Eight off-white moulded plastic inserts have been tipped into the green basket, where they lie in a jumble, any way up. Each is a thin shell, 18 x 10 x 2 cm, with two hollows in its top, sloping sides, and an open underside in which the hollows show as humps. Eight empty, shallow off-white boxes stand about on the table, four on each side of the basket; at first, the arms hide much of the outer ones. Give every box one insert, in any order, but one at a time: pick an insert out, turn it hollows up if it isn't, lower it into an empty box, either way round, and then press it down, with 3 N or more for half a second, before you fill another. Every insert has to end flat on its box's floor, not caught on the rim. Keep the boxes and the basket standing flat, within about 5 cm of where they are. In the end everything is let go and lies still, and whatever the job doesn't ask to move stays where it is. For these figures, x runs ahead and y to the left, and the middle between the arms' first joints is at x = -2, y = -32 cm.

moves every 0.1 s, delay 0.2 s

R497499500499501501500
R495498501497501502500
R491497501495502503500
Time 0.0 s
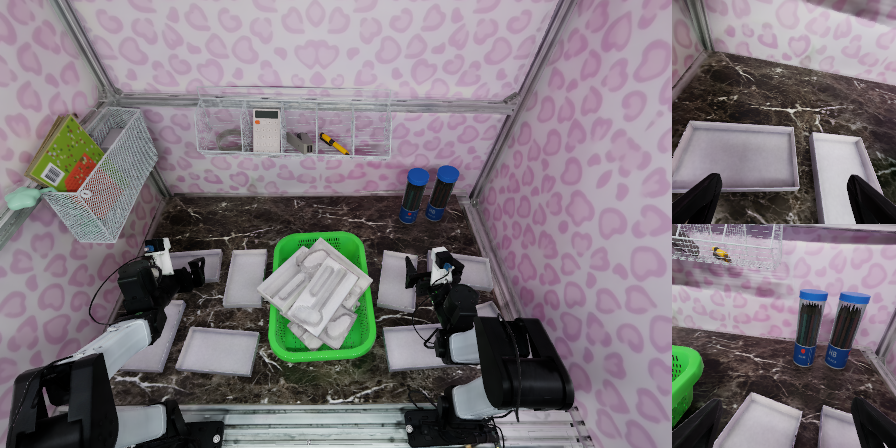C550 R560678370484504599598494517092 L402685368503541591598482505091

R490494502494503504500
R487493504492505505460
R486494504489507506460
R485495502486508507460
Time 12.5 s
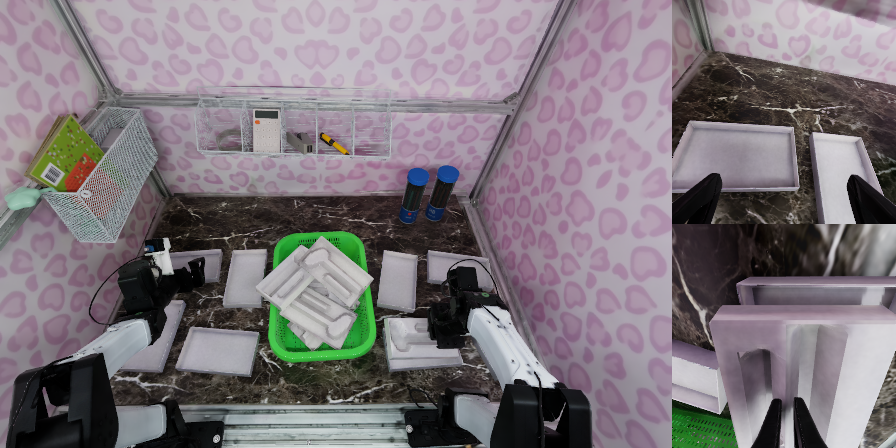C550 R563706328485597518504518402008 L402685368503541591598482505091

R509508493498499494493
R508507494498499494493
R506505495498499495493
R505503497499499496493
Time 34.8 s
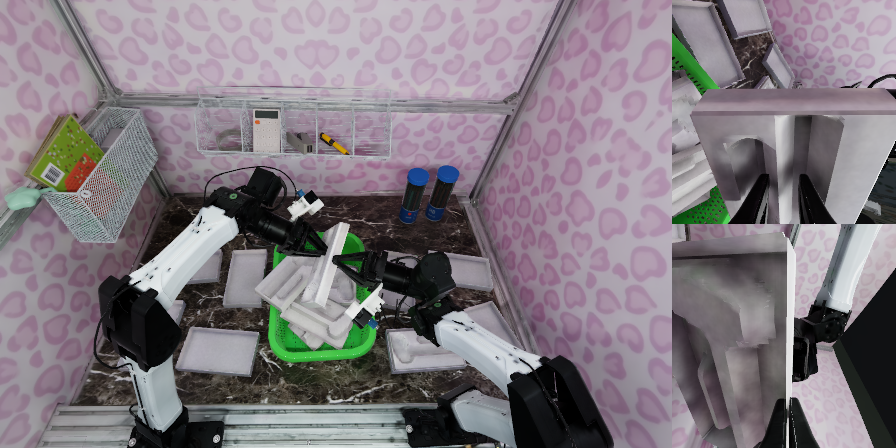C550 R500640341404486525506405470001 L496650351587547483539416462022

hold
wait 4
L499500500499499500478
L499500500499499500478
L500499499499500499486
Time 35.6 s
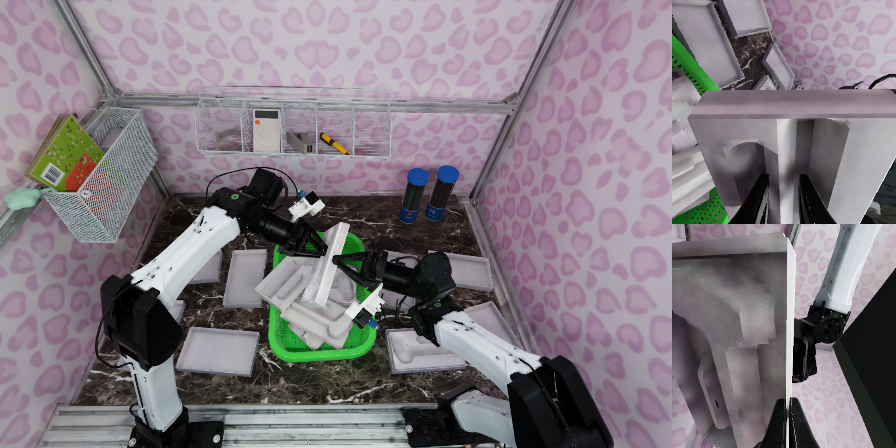C550 R500640341404486525506405469001 L496651351587547483539416463014

L501498499500500499488
L501498499500500499489
L501498499500500499489
L500497499
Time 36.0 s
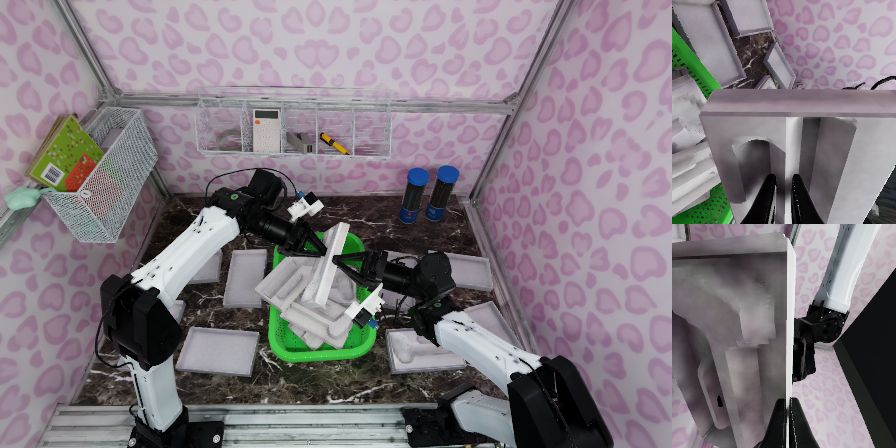C550 R500641341404486526506405470001 L496651352587547483539415464012

L500497499
L500497499
L500497499
L500497499
L500497499
L500497499
L500497499
L500497499
L500497499
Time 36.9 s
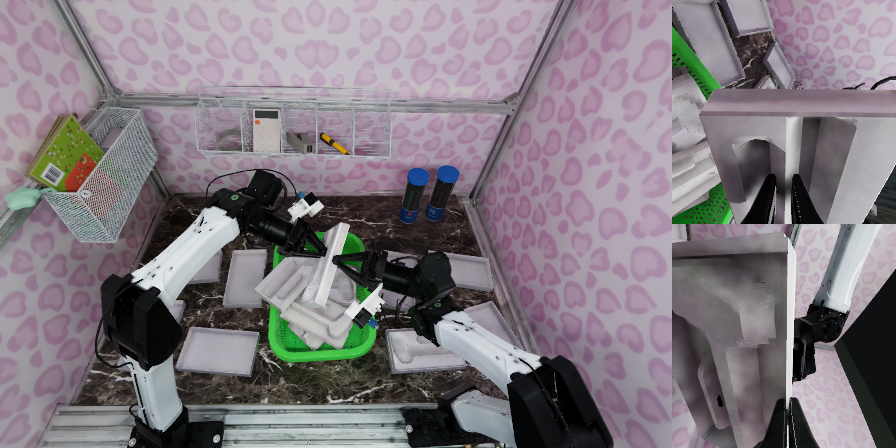C550 R500641342404486526506405470001 L496651352587547483539415465011

L500497499
L500498499
L500498499
hold
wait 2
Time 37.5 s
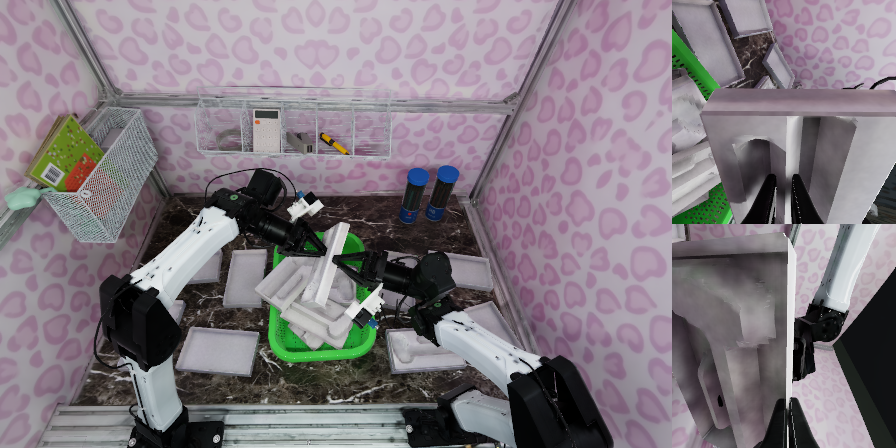C550 R500640341404486526506405470001 L496651352587547483539415464011

R500501500500500500522
R500501499500500500522
R500501499499500500515 L500500500500500501493
R500502500 L499501502
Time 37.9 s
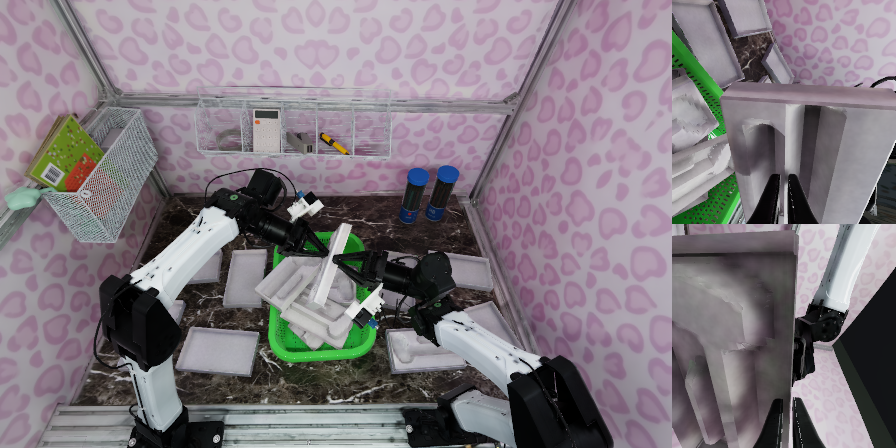C550 R500640341404486525506405469021 L497650351587546482537414464000

R500502500 L498502503
R500500500500500500500 L500500500500500500500
hold
hold
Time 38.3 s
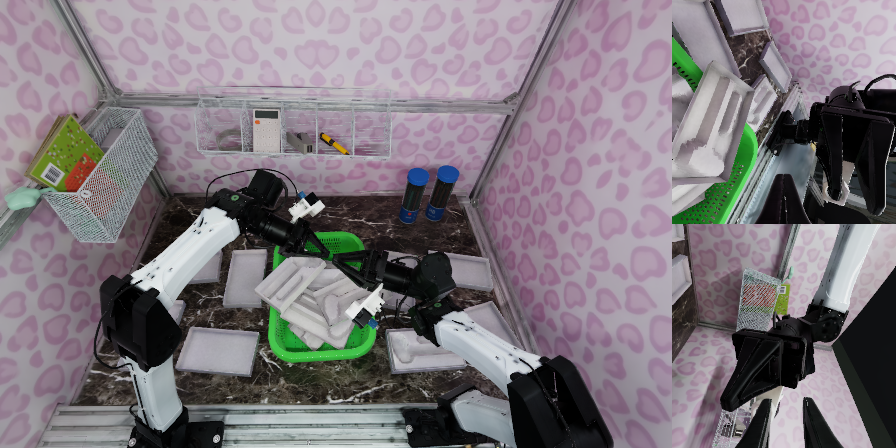C550 R500640341404486525506405469021 L497650351587545482537414464000

hold
R503500501497502501500 L495505503502500503500
R505501503494505502500 L491509506503500506500
R510502505488508503500 L483516511506500512500
R514501507484512504500 L478523515508500516500
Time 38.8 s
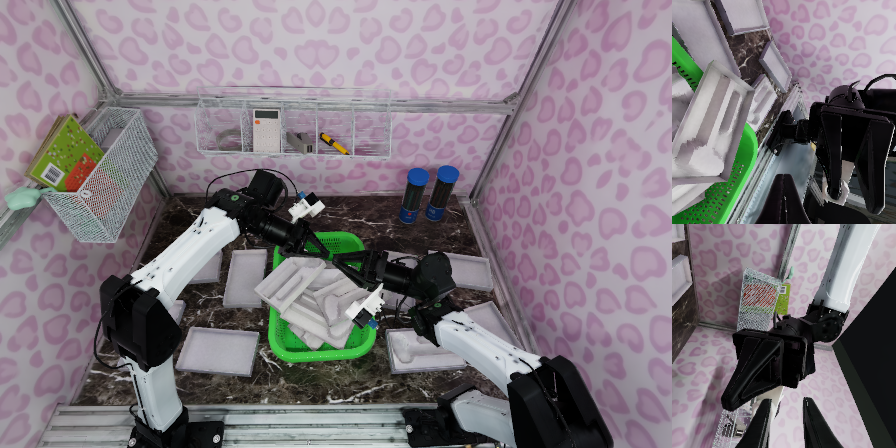C550 R500641341405486526506405470021 L496650350587546482538415464000

R518503510479515506500 L471535521509500523540
R521507513474518507500 L465548524508500528540
R524512516470520508500 L460553526508501532531
R526514518468522509500 L456554525508502534506
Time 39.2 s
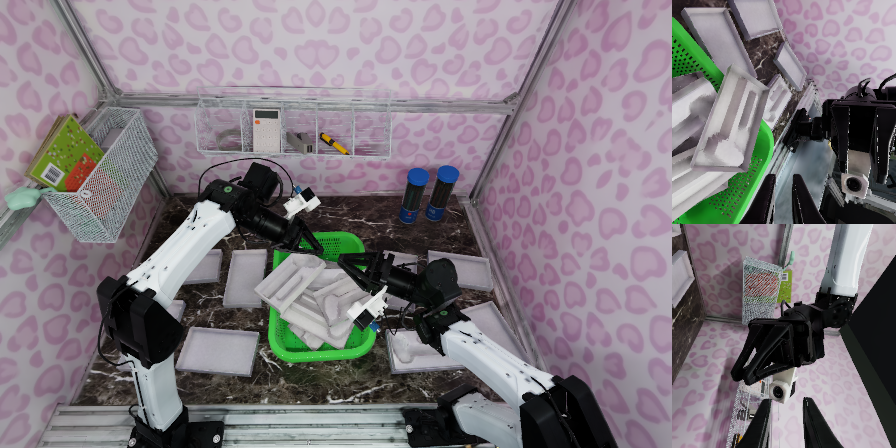C550 R505641342409486538508402483021 L491651354580559488548426453039

R527516518467523509500 L454552525509502535500
R528518518466523509500 L452551525509503536500
R529520518466524509500 L454548524508503535500
R529520516466524509500 L456546525507503533500
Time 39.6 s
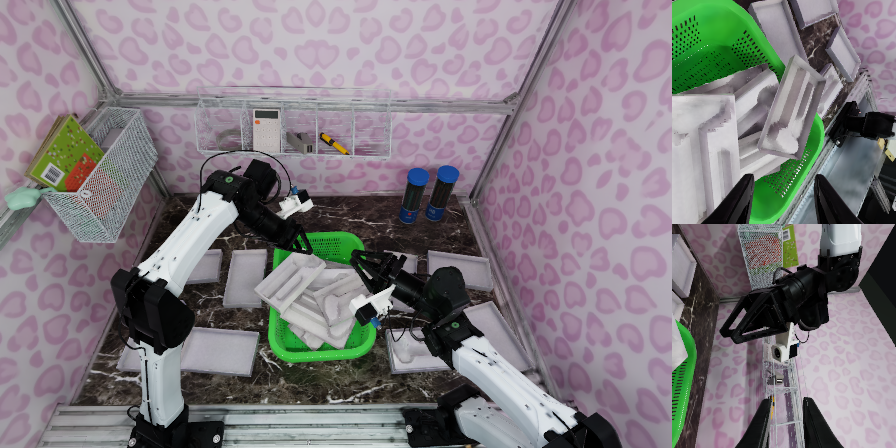C550 R512642345419492559514401506021 L481661361560580495565448445044

R529518514466524510500 L460543522505503529500
R529514513468524511500 L463541521503502526500
R530511511469524511500 L469535518502502521500
R530512509470524511500 L474531515501501517500
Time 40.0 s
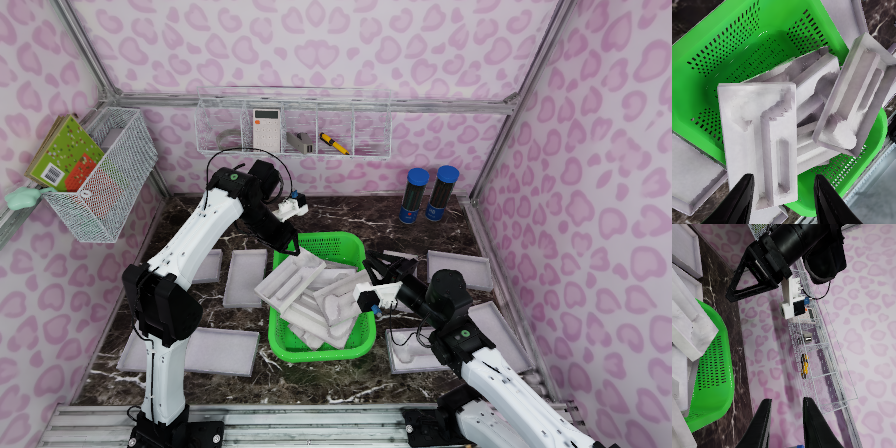C550 R520648349434508575526409532021 L472670366538592501573470439044

R530512507470524511500 L480525511499501513500
R530512505471524511500 L485521508498500510500
R529512503471524511500 L488519506497500508500
R529513502471524511500 L489518504497499506500
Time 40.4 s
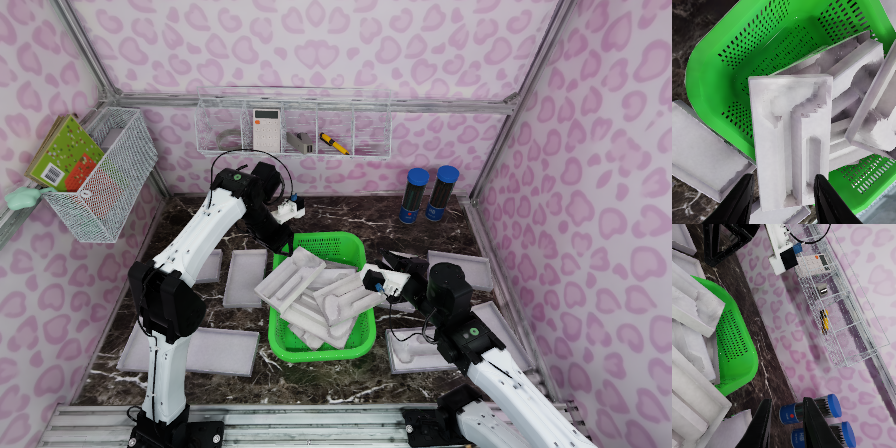C550 R527652351451526583542423549021 L468673369529595504575479437044

R528515500471524511500 L490517504497499506500
R529515499471525511500 L491517504497499505500
R530515498471526511500 L492516503497500505500
R529514498472526510500 L494512502497500503500
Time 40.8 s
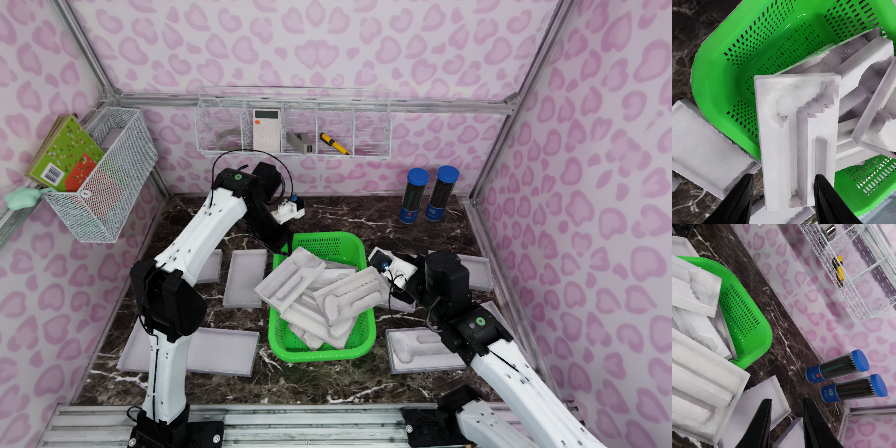C550 R534656352465546582558442557021 L467674370527596504575481437044

R528514496472526510500 L497505500
R527514494473526510500
R526513493473526510500 L500497499
R525512491473526510500 L501497499
